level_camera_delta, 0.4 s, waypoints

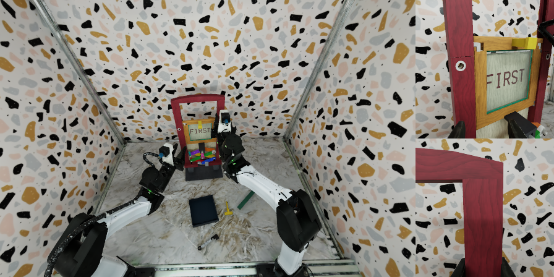R 45 447 552, -9 -30 95, 100 0 10, 30. L -134 553 466, 40 -21 89, 91 -2 -41, 40. Camera 865, -2 73 68, 100 2 0

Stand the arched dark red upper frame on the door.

R500502502500500500513 L500499500500500500501
